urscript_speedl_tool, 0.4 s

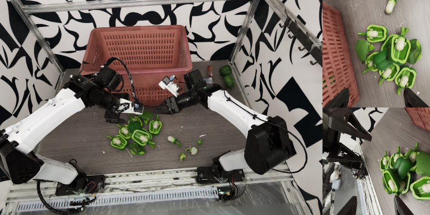R -17 613 411, -89 44 -8, 28 68 67, 51. L -156 620 400, 33 92 21, -16 28 -95, 75. Camera 841, -1 82 57, 100 2 0

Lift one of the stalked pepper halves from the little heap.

speedl(in_tool([0.004, -0.002, -0.001, 0.01, 0.01, -0.02]), a=5) # right
rq_move(115) # right
speedl(in_tool([0.002, 0.064, 0.108, -0.29, 0.13, 0.28]), a=5) # left
rq_move(51) # left
